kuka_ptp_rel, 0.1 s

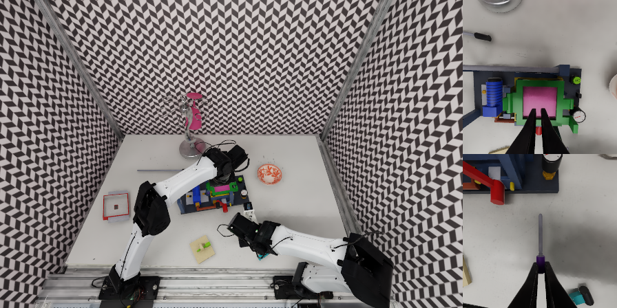R joints 59 72 36 -35 21 46, 178 -123 49, 45 8 -89, 16 -99 -1, 11. L joints -47 130 124 -72 -19 -57, 376 -11 112, 35 10 -93, 21 -98 -2, 7. Camera -107 -60 880, 63 0 -77, 0 -100 -1

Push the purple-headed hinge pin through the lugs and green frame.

R: GRIP(0.6)
L: PTP_REL {A1 0.52, A2 -0.18, A3 -0.43, A4 0.16, A5 0.76, A6 0.60}
L: GRIP(5.5)
